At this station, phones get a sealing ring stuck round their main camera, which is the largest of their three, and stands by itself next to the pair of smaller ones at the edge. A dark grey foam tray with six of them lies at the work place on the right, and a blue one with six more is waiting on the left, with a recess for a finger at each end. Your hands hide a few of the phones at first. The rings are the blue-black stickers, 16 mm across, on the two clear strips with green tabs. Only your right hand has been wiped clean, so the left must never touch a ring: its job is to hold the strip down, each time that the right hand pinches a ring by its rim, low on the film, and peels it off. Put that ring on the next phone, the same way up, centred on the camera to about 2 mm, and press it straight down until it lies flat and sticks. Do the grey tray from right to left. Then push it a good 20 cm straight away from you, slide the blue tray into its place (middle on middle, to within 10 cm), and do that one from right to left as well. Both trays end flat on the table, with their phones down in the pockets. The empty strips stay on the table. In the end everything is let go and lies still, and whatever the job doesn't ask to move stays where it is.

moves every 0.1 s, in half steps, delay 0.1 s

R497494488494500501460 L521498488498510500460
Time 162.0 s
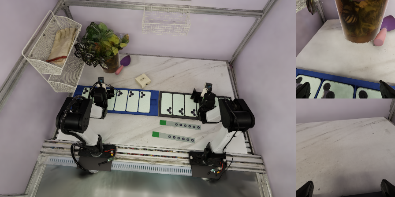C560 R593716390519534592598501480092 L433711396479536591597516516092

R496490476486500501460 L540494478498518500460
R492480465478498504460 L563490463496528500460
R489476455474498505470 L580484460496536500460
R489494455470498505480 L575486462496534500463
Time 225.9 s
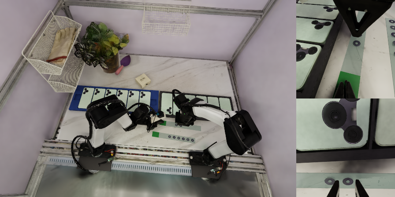C560 R555726336500600502599500484020 L528727339587548510510502400002

R505522489496502496500 L494516497497500506500
R505518489 L494516497497500506500
R501508494 L494516497497500506500
R500506496 L494516497495500507500
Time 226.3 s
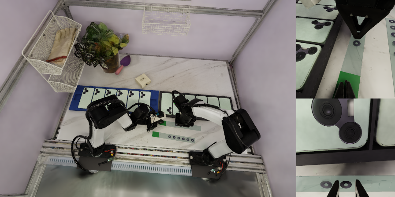C560 R555728335501600500599499484020 L528727339587548510510502400002

R500504496 L494516497497500506500
R500504496 L494516497497500506500
R502506496 L494516497497500506500
R500504498498500500488 L494516497497500506500
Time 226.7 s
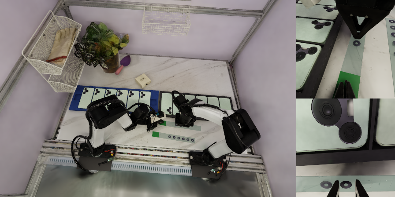C560 R555728335501600500599499484020 L528727339587548510510502400002

R502506496498500500488 L494516497495500507500
R502506496498500500494 L494516497495500507500
R502506496 L494516497497500506500
R502506496 L494516497497498506500
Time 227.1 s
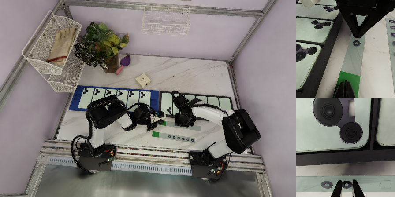C560 R555728335501600500599499484013 L528727339587548510509502400002

R504506496 L494516497497498506500
R504500498500500498504 L494516497497500506500
R502496500 L494516497497500506500
R502482500 L494516497497500506500
R502470498 L494516497497500506500
R499430514 L494516497497500506500
R501390526 L494516497497500506500
R504394556 L494516497497500506500
R511424565 L494516497497500506500
R520462558494498497500 L494516497495500507500
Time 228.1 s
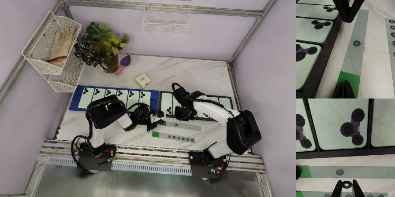C560 R553715344499600504598502483013 L528727339587548509509502400002

R518484538489496495500 L494516497497500506500
R513494533494496497500 L494516497497500506500
R509496531 L494516497497498506500
R507500533 L494516497497500506500
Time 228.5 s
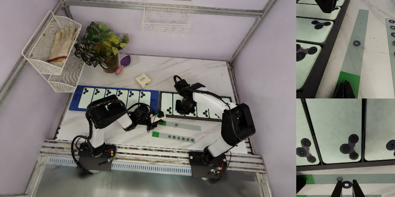C560 R555715349501600500599499483013 L528727339587548509509502400002

R505500534 L494516497497500506500
R503496534 L494516497497500506500
R501494534 L494516497497500506500
R501494534504498502500 L494516497497500506500
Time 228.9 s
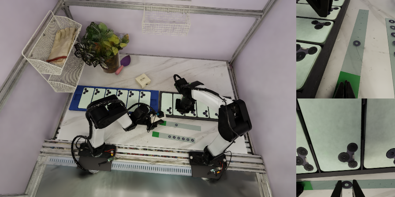C560 R556717352502600497599498483013 L528727339587548509509502400002

R501494534 L494516497497500506500
R501494534 L494516497497500506500
R501492530506498503500 L494516497495500507500
R502490524506498503500 L494516497495500507500
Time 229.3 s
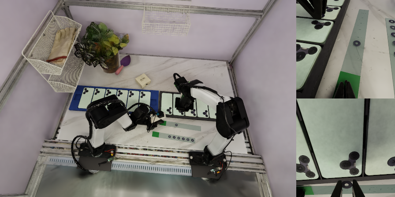C560 R556719355502600498599498484013 L528727339587548509509502400002

R502488520 L494516497497500506500
R502486516 L494516497497498506500
R501488514 L494516497497498506500
R501486514 L494516497497500506500
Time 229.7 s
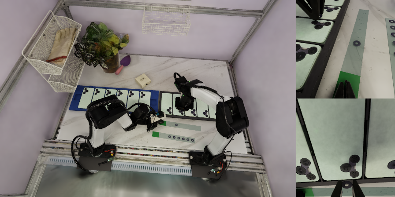C560 R556719355502600499599498484013 L528727339587548509509502400002

R501488514 L494516497497500506500
R501490510 L494516497497500506500
R502494502 L494516497497500506500
L494516497497500506500
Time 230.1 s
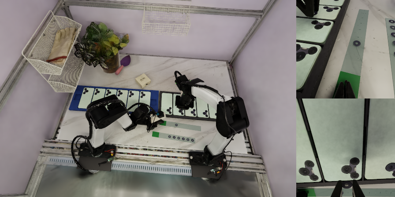C560 R556717357501600501599499485013 L528727339587548509509502400002

L494516497497500506500
L494516497497500506500
R500504498 L494516497497500506500
R500508500 L494516497497500506500
R500516500 L494516497495500507500
R500524500 L494516497495500507500
R502532498 L494516497497498506500
R502538496 L494516497497498506500
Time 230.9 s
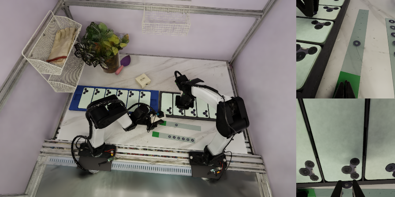C560 R556718358500600501599500485013 L528727339587548509509502400002

R503538494 L494516497497500506500
R501536494 L494516497497500506500
R502536496 L494516497497500506500
R501534494 L494516497497500506500
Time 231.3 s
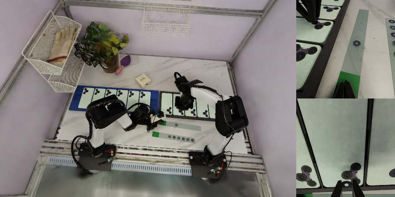C560 R556721358501600501599500485013 L528727339587548509509502400002

R503532494 L494516497497500506500
R503532494 L494516497497500506500
R503528494 L494516497497500506500
R503524492 L494516497497500506500
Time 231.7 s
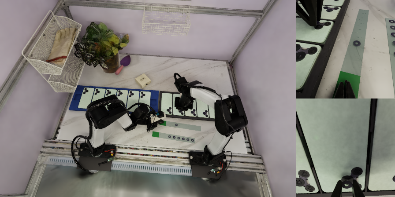C560 R556723358500600501599500485013 L528727339587548509509502400002

R501522494 L494516497497500506500
R502520496 L494516497495500507500
R502520496 L494516497495500507500
R502520496 L494516497497500506500
R502518496 L494516497497498506500
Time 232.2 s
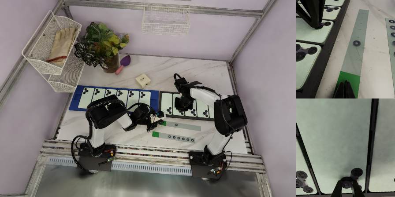C560 R556724357500600500599500484013 L528727339587548509509502400002

R502510496 L494516497497498506500
R502506496 L494516497497500506500
R502506496 L494516497497500506500
R502506496 L494516497497500506500
R502506496498500498527 L494516497497500506500
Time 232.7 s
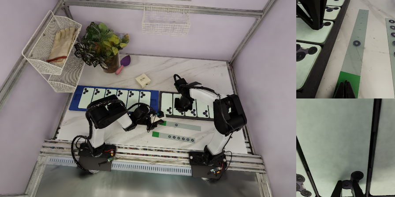C560 R556725357500600500599500484013 L528727339587548509509502400002

R502506496498500498527 L494516497497500506500
R506506495498500496517 L494516497497500506500
R515506492497502492500 L494516497497500506500
R515506492497502490500 L494516497497500506500
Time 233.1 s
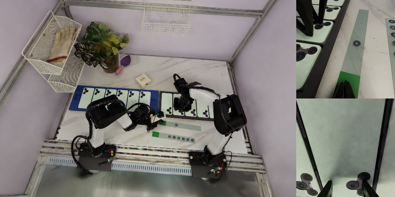C560 R554725358497600501599503485039 L528727339587548509509502400002

R517506490495502490500 L494516497497500506500
R517496492495502490500 L494516497495500507500
R516486494495502490500 L494516497495500507500
R514470497497502492500 L494516497497500506500
R514456497497502492500 L494516497497498506500
R500446476 L494516497497498506500
R489440451 L494516497497500506500
R486442441 L494516497497500506500
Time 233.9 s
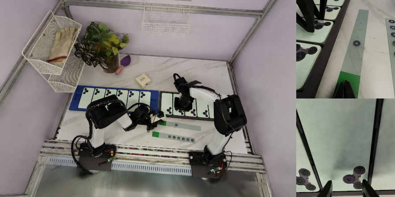C560 R555721356499600499599500484039 L528727339587548509509502400002

R480458424 L494516497497500506500
R481478417 L494516497497500506500
R483490415497504494500 L494516497497500506500
R488488439500506496500 L494516497497500506500
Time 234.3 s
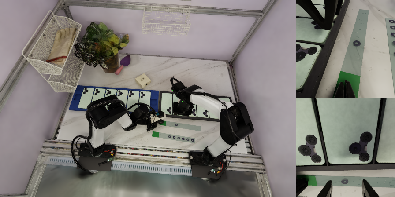C560 R550718344500600499599500487039 L528727339587548509509502400002

R492498465502508498480 L494516497497500506500
R498508478504508498480 L494516497497500506500
R498516482504506498490 L494516497495500507500
R495512488506502499500 L494516497497500506500
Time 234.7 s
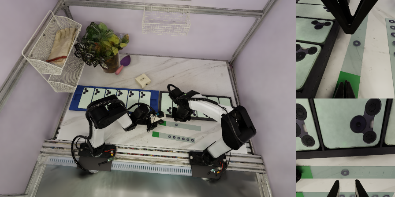C560 R550721338501600497599498485020 L528727339587548509509502400002

R494508497508502501500 L494516497497500506500
R492504499508502501500 L494516497497500506500
R492502499506502501500 L494516497497500506500
R494502499506502499500 L494516497497500506500
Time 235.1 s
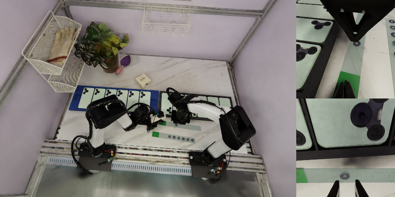C560 R549724337501600498599499485020 L528727339587548509509502400002

R496504496 L494516497497500506500
R496502496 L494516497497500506500
L494516497495500507500
R498496500 L494516497495500507500
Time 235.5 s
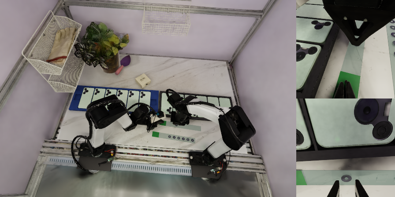C560 R548726336500600498599499484020 L528727339587548509509502400002

R500494498 L494516497497500506500
R502494498 L494516497497498506500
R502494498 L494516497497498506500
R502494500 L494516497497500506500
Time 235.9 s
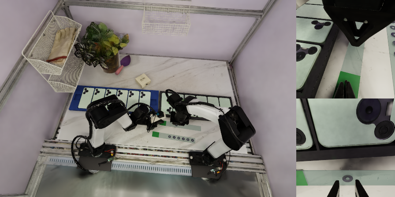C560 R548726336501600499599499484020 L528727339587548509509502400002

R500494500 L494516497497500506500
R500494500 L494516497497500506500
R500494500 L494516497497500506500
R500496500 L494516497497500506500
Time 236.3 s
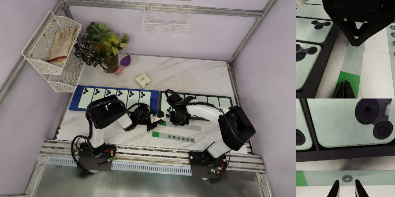C560 R548726336501600500599499484020 L528727339587548509509502400002

L494516497497500506500
L494516497497500506500
L494516497497500506500
L494516497497500506500
R502504498 L494516497495500507500
R502510496 L494516497497500506500
R502510496 L494516497497500506500
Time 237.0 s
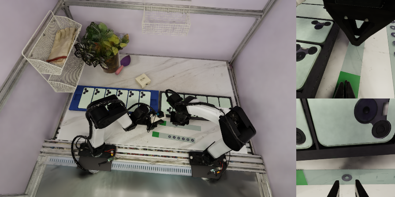C560 R548725336501600500599499484020 L528727339587548509509502400002

R502516498 L494516497497498506500
R498518502 L494516497497500506500
R498518502 L494516497497500506500
R496518504 L494516497497500506500
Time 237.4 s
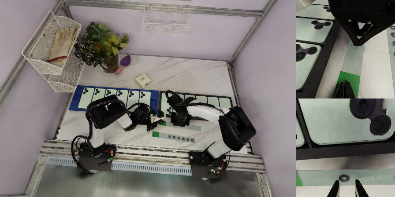C560 R549727335502600499599498484020 L528727339587548509509502400002

R496518504 L494516497497500506500
R498518502 L494516497497500506500
R500516500 L494516497497500506500
R500516500 L494516497497500506500
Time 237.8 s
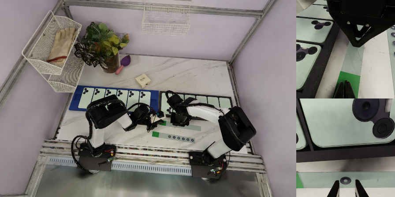C560 R549727335501600500599499484020 L528727339587548509509502400002

R500514500 L494516497497500506500
R500514500 L494516497495500507500
R500512498 L494516497495500507500
R500508498 L494516497497500506500
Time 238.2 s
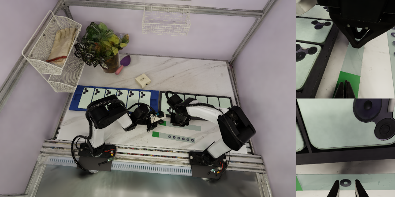C560 R549728335501600500599499484020 L528727339587548509509502400002

R500506500 L494516497497498506500
R500506500 L494516497497498506500
R500506500 L494516497497500506500
R500506500498500500488 L494516497497500506500
R500506500498500500488 L494516497497500506500
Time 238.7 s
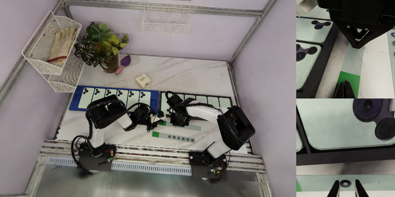C560 R548728335501600500599499484014 L528727339587548509509502400002

R502506498498500500494 L494516497497500506500
R502506498 L494516497497500506500
R502506498 L494516497497500506500
R502506498 L494516497497500506500
R502500498498500498504 L494516497497500506500
R502496498 L494516497497500506500
R502482498 L494516497495500507500
R502470500 L494516497495500507500
R499434506 L494516497497500506500
